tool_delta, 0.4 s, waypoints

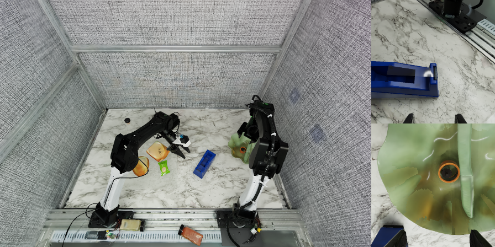R 337 740 495, -4 100 0, 79 3 -61, 59. L 2 740 403, 66 53 -53, -61 -3 -79, 37. Camera 885, 0 77 64, 100 0 0

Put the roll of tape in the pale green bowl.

R499500493501502501501 L500500500500500500501
